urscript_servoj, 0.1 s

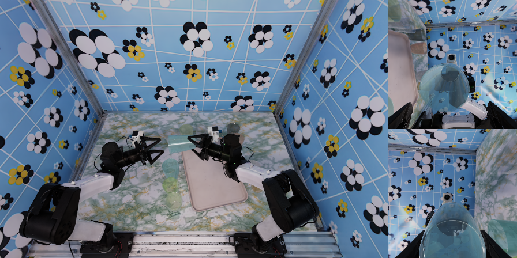R joints 23 90 41 45 -43 84, 344 -32 227, 40 91 -6, 3 -7 -100, 63. L joints -11 82 30 54 55 -89, 322 104 232, 41 -91 1, -4 -1 100, 91. Camera -112 -50 876, 63 1 -77, 0 -100 -1
servoj([0.4085, 1.5684, 0.7162, 0.7780, -0.7481, 1.4632]) # right
rq_move(79) # right
servoj([-0.1874, 1.4307, 0.5224, 0.9441, 0.9549, -1.5519]) # left
rq_move(0) # left

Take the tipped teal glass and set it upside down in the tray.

servoj([0.3698, 1.5624, 0.8550, 0.3979, -0.8027, 1.2227]) # right
rq_move(194) # right
servoj([-0.1449, 1.3319, 0.5398, 0.6118, 1.0526, -1.3445]) # left
